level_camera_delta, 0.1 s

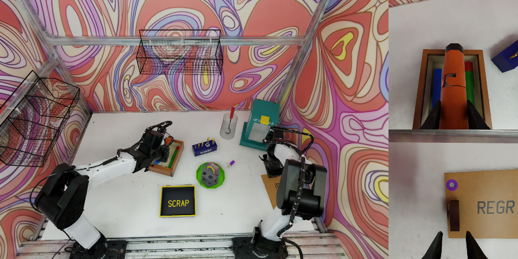R 363 819 426, 25 97 7, 6 6 -100, 30. L -142 761 509, 20 72 67, 96 0 -28, 28. Camera 874, 0 77 64, 100 0 0

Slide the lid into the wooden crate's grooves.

R520492497495497482501 L500500500500500500472
